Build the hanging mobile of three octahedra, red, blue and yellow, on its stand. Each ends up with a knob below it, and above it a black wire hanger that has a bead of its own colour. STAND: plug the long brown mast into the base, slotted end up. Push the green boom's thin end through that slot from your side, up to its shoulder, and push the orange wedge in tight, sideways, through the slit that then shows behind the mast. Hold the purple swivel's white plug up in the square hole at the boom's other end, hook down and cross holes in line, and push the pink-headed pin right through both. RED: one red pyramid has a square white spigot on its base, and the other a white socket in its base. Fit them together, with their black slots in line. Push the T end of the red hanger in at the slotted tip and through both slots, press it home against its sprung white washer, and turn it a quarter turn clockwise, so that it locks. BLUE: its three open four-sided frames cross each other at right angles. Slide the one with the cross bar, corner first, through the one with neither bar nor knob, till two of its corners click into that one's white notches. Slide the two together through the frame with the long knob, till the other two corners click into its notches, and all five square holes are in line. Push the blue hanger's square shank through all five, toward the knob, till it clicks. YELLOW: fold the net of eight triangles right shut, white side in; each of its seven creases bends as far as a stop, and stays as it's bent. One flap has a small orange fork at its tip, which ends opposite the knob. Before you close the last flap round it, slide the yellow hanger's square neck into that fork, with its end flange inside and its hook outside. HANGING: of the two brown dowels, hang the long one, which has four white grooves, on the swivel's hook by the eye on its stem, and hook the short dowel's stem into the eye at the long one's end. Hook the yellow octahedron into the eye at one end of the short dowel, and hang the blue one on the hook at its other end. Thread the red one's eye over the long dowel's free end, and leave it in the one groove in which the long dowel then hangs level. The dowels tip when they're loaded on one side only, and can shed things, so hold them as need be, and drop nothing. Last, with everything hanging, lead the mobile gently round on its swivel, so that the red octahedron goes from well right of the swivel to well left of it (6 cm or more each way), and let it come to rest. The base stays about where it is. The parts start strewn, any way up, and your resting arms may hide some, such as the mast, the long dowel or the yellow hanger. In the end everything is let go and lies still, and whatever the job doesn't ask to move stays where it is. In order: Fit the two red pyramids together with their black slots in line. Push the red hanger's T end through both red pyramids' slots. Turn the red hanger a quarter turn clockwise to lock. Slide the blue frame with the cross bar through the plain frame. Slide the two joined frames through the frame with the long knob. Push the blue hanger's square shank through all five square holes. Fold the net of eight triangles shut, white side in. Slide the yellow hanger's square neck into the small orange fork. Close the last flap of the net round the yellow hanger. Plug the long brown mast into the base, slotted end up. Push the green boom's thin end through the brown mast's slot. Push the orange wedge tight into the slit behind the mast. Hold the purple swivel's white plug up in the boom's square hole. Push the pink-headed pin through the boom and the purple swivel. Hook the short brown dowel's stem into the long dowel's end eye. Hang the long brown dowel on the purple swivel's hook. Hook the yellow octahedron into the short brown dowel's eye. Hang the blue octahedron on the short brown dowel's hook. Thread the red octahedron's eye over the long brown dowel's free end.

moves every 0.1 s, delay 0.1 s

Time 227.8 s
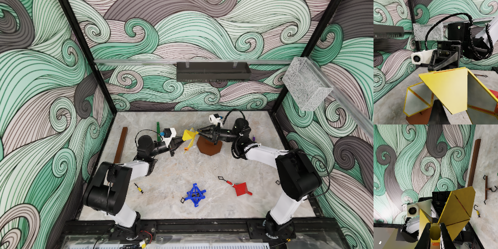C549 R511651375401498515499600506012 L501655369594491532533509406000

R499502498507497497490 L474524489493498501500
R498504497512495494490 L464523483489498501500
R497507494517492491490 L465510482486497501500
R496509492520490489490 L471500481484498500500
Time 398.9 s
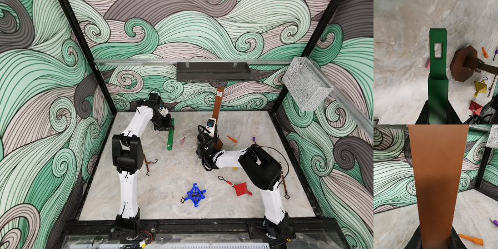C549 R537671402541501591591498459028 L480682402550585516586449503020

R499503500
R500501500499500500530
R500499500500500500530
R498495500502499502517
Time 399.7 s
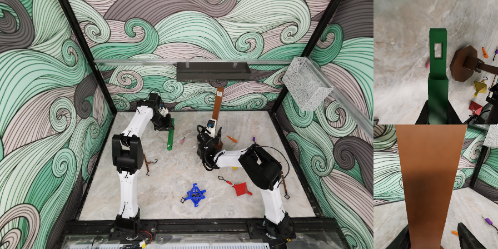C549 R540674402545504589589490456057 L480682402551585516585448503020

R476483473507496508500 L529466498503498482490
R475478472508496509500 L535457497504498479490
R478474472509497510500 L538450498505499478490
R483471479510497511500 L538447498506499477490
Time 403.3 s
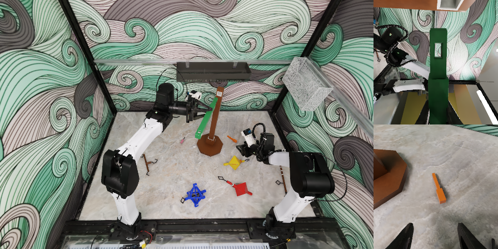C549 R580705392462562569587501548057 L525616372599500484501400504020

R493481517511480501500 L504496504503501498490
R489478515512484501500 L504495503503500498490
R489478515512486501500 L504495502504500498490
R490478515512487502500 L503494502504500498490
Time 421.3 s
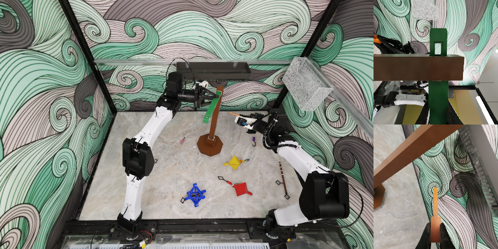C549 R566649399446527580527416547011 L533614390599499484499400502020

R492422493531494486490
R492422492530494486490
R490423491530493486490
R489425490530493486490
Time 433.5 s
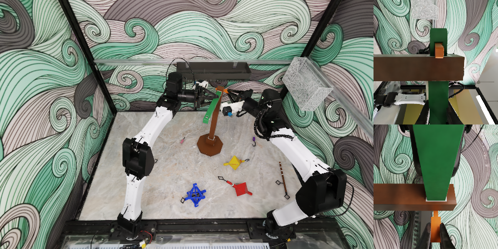C549 R545614403438501579499400500011 L533615389599499484499400502020

hold
R499500499 L501500499500501500490
R497500499500499500490 L502500496
R496501498500498500490 L503500494500502500490
R495501498 L504500493500503500490
R493502497500497500490 L505500491500504500490
R491502496499496500490 L506500489500505500490
R490502496499495500490 L507500487500506500490
R488503495499494500490 L508501485500507500490
R488503495499494500490 L508501485500507500490
R488503495499495500490 L508501486500506500490
R488503495499495500490 L508500486500506500490
R488503495499495500490 L508500486500506500490
R488503495499495500490 L508501486500506500490
R488503495499495500490 L508501487500506500490
R491502496499496500490 L506500490500504500490
R494502497500497500490 L504500493500503500490
R495501498 L503500494
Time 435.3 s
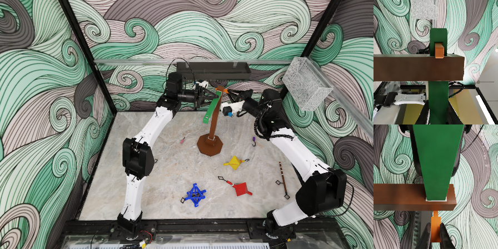C549 R545614403438501579499400501011 L533615389599499483499400502020

R497501499500499500490 L502500497500501500490
R500500500 L500500499
R501500500500501500490 L499500501500499500490
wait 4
R501500500500500500536 L499500500500500500540
R501500500500500500536 L499500500500500500540
R503500502500502500526 L499499500501500500534
R511499507500507500500 L495488499505499498505
R513499509500508500500 L493482498507499497500
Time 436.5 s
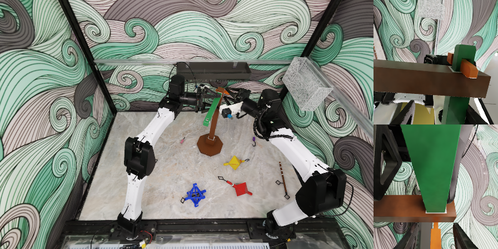C549 R542614401433501574499400501045 L535619390598500482502400509060

R513500508500507500500 L493481497507499497500
R510500506500506500500 L495482496507499497500
R507500504500504500500 L495482496507499498500
R506499503 L495483496506500498500
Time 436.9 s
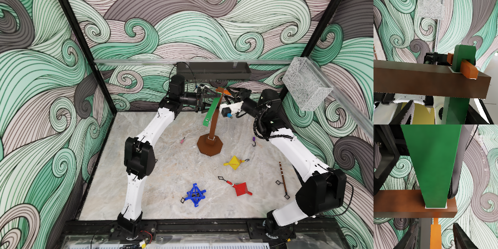C549 R543614402436501577499400501045 L535619390598500482502400508061

R504500501 L495484496506500498500
R505500496 L489488497504500498500
R506500491 L484493498
R509501486 L479496500
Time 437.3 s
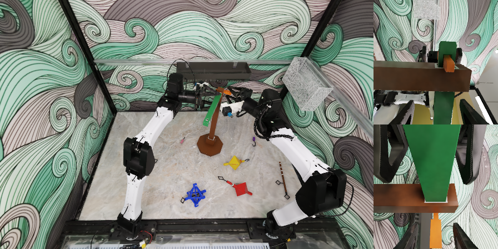C549 R545615403438501578499400501045 L533616390599499484500400503061

R510500482 L478501501
R507497483 L485505500498502501500
R504496484 L488507499497503501500
R503499485500497499500 L491507498497504501500
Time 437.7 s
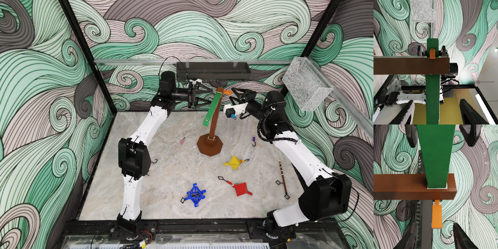C549 R549614400440501580499400500046 L526613391599498486498400500061

R503502486499497499500 L490507497497503501500
R503502486499497499500 L490506498497503501500
R500502488499497499500 L493506498497502501500
R500503488499497499500 L494505498497502501500
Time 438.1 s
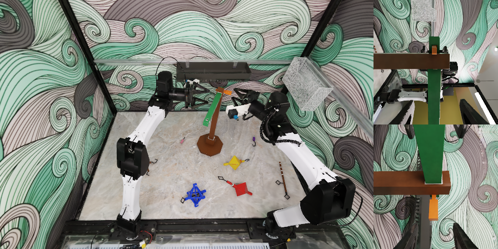C549 R550614398440501580499400500046 L523614392599498484498400500061

R500504489499497499500 L494505497497502501500
R501504488499497499500 L492506498497502501500
R500503489 L493506499497502501500
R499502490 L496506498496502501500
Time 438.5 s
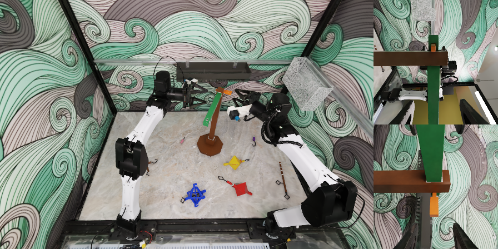C549 R551614397440501580499400500046 L521614392599498484498400499061

R498503492 L499506498496502501500
R498504493 L500506497496502501500
R498504493 L501506498496502501500
R497504493 L501506498496502501500
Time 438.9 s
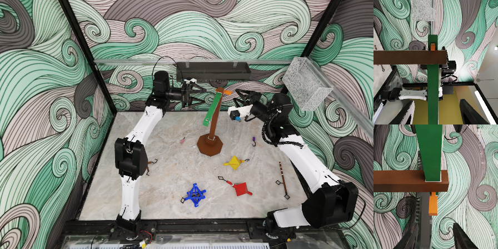C549 R552614396439501579499400500046 L520614392599498484498400499061

R498502494 L501506498497502501500
R498500496 L501505499
R499500498 L501503499
hold
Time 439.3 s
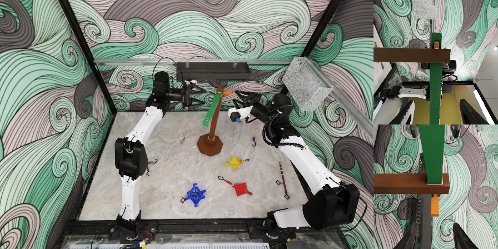C549 R551614395438501578499400501046 L520615391598498482499400502061

L501502500
L501502501
hold
L500502501
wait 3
R504507501497505503492 L499507510502494500472
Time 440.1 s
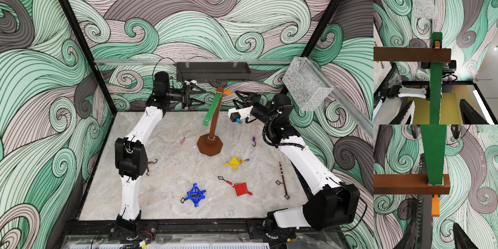C549 R551614395437502578498400501046 L520615391598499482499400502061

R508515502493509507492 L497512520504488500472
R513521504489513511495 L497520528507483501484
R517521506488517514500 L497523534509479502500
R518519507488518515500 L497525535512477504500
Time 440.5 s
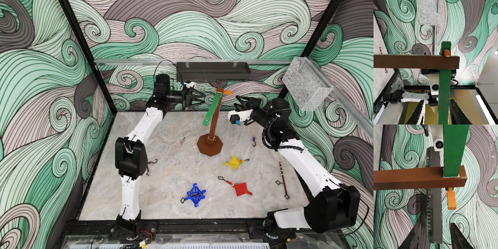C549 R554621395444507582503401510038 L520620395599500490500400501034

R519519506489519516500 L498526533513477506500
R519518507489520517500 L497527530514478508500
R520518506489520517500 L496526528515479510500
R519518507489520517500 L494526525516481511500
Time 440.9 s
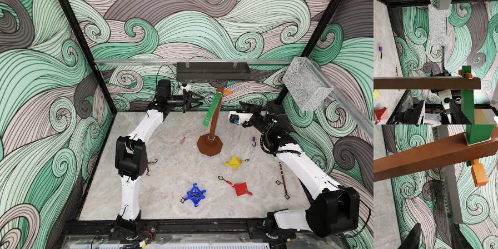C549 R560631396459514590517404523038 L520631405599506510507400494034

R520520506488520517500 L493526523516482513500
R520523506487520517500 L492527519516483515500
R519526505486520517500 L492527517516484516500
R519529506486520517500 L493527513515486517500
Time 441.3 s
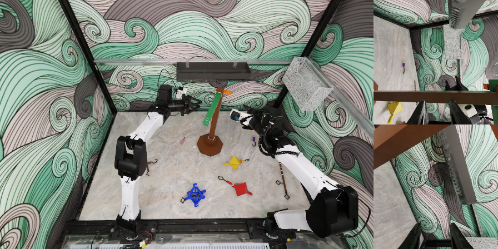C549 R566638398474521594535411529038 L517643411595518527522403487034

R518533506485520517500 L492527512515488518500
R520537507484521517500 L491527510514490519500
R521540508483521516500 L490527509514491520500
R521539508483521516500 L489527506513492520500
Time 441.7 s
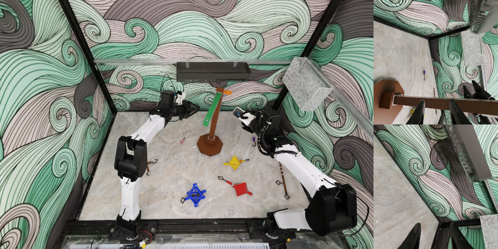C549 R573645399489531594553422532038 L515655414587531539540410482034

R521536507484521516500 L489526504513493521500
R520530508486521516500 L489525502513495521500
R521524508488521517500 L488524502513496522500
R522524509488522516500 L487524500512497522500
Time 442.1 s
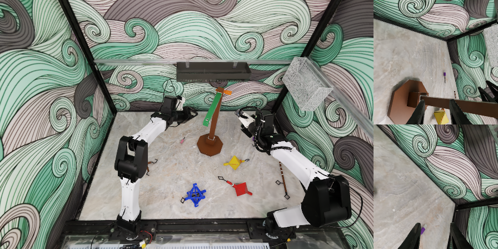C549 R578658399501547588569436534038 L512667414577545546559422479034

R522526508487522516500 L486523499511498522500
R521528508486521516500 L486522497510499522500
R521529506486521516500 L486521497510500523500
R521529506486521515500 L485520495509501523500
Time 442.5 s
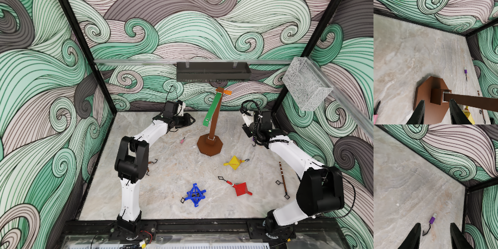C549 R584667401510559580583451527038 L508677413565558549574437476034

R519530505486521515500 L485520494509501523500
R519531505486521515500 L484520493508502523500
R519532504485521515500 L483519492508503523500
R519532503485521515500 L483517492507504523500
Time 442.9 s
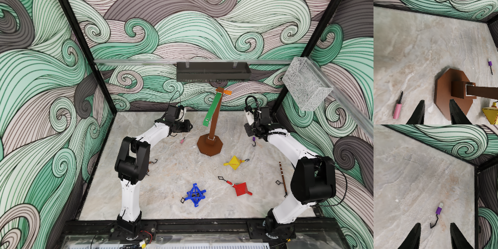C549 R590675403515572568593466515038 L504686410553569550585456471034

R518532503485520515500 L483517491507504523500
R516533502485520516500 L483515491506505523500
R515534501484519516500 L483516490505506523500
R515535500484519516500 L482515490505506523500
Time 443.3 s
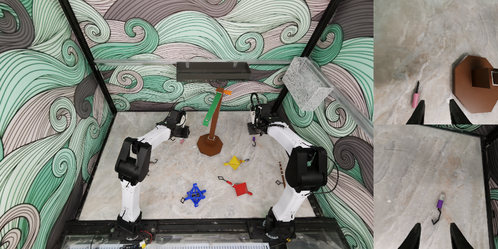C549 R597684404517582554598479500038 L499694406540577549591476466034

R513533499484518515500 L482513489504506522500
R508526497487514512500 L485507492504505517500
R505523497488512510500 L488503495504504514500
R504520497490510509500 L489501496504504512500
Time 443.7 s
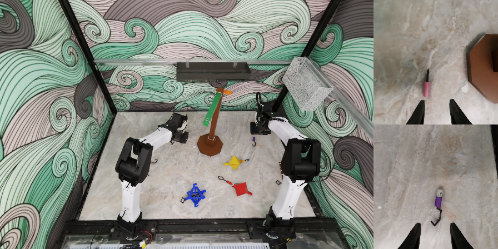C549 R602692405515590541598491485038 L495700402528583548591493459034

R505519498490509508500 L490502496503503511500
R505519497491508507500 L492501496503503510500
R504517497491507506500 L493500497503502509500
R502515498492506506500 L494499497503502508500
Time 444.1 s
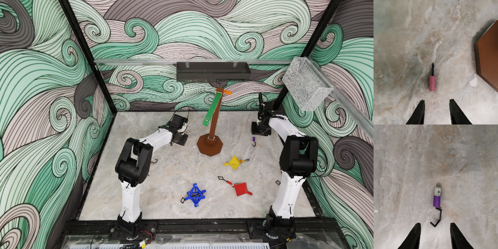C549 R604696405512593534597496477038 L493702400522585547590501456034

R502515498493506506500 L495499497503502507500
R503515497493506505500 L496498498502502506500
R502515497493505505500 L496498498502501506500
R501512498494504504500 L497497500502500504500
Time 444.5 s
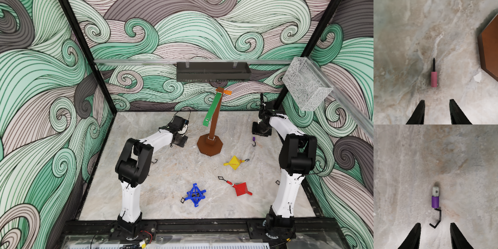C549 R605698405509595529596499472038 L492703399519586547588506453034

R499510498495502503500 L498496501503500503500
R499508497495502502500 L498496501502500502500
R499508498496501501500 L499496501502500502500
R499508498496501501500 L499495502503499502500
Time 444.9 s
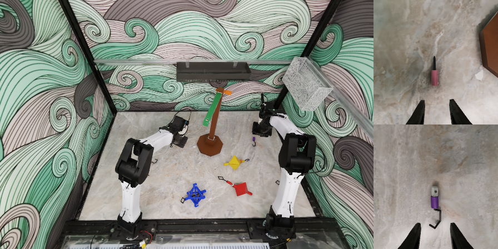C549 R606699405508596528595501470038 L491703398517587547588508452034

R499509498496501501500 L499495502503499502500
R499507498497501501500 L499495502
R499504498 L500496502
L500498502
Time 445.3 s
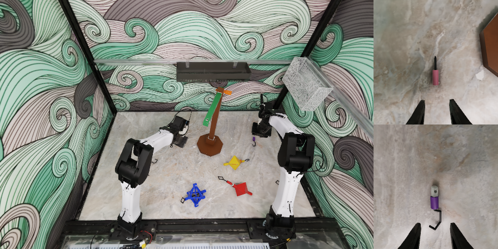C549 R606701405508597525595500469038 L491703398516586548588510453034

hold
hold
hold
hold
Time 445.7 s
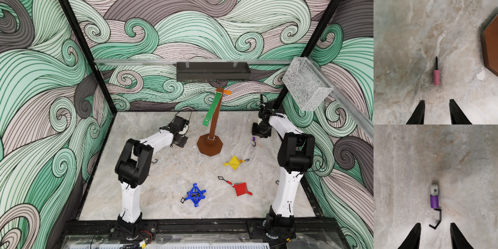C549 R605701405507597524595500469038 L491702398515586549588511453034

R499510503501499499500 L501510505499500498500
R499519505 L501519508498500497500
R498524506502499498500 L500525509498500497500
R499529504 L502531509497501497500
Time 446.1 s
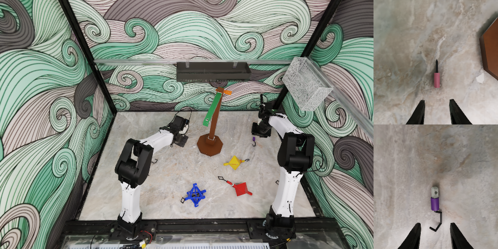C549 R606702406508596526595501469038 L491702400516585551588511453034

R500526503 L500534508496501498500
R501520505502499497500 L500532507495501498500
R501516505502499497500 L500528506496501498500
R501515503502499497500 L501525506496501498500
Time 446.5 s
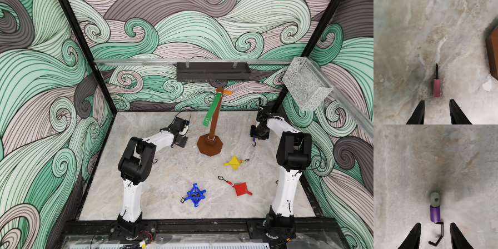C549 R606708407508596526595501469038 L492707402517585550588510453034

R500513502 L500520505497500498500
R501514501 L501520505497500498500
R502515501 L501519506497500498500
R503516500 L501521507497500499500
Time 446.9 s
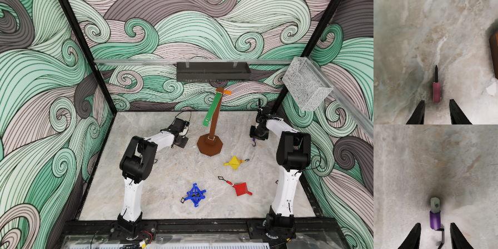C549 R606710408508596528595501469038 L492710403518585550588509453034

R503514499 L500520506496500499500
R502512498 L500516506497500499500
R501509498 L500511506
R501509497 L500509506
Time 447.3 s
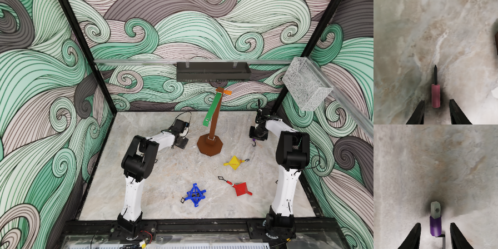C549 R606712409508596528595501469038 L492713403518586548588508453034

R501509497 L500509506
R501509497 L500509506
R501507497 L500509504
R501504499 L500507501
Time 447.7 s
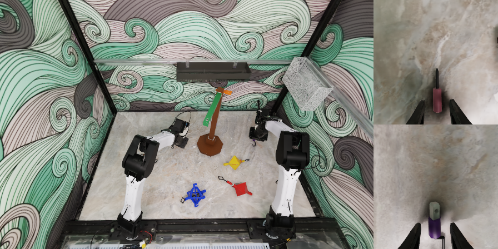C549 R606713408509596528595500469038 L492714404519586548588508453034

L501503500
L500503499
L500503499
L499503498
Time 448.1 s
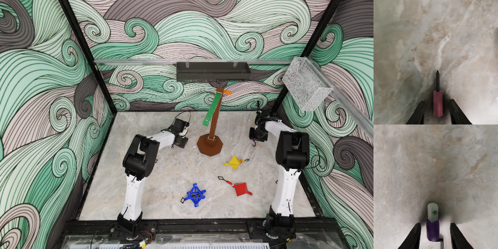C549 R607714408510596528595499470038 L493714405519586548588507453034

L499503498
L499503498
L499503498
L499503498
L499503498
L499503498
R500500499499501500462 L499502498499500500466
R500500499499501500462 L499501498499500500466
R500500499500501500485 L499501499499500501486
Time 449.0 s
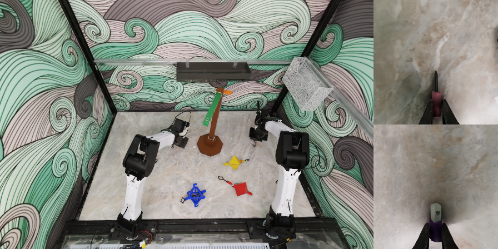C549 R607714408510596528595499470015 L493714405521586547587505452012

R500500499500501500487 L498500499500499501491
R500499499500501500487 L498500499500499501491
R500500499499501500487 L498501499500499501491
R500500499 L498501499
L498501499
L498500499
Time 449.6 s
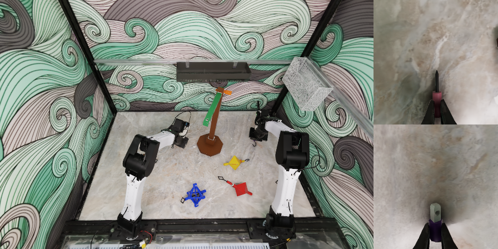C549 R607714408510596528595499469015 L493714405521586547587505452010

L498500499
L498501499
L498501499
L498500499
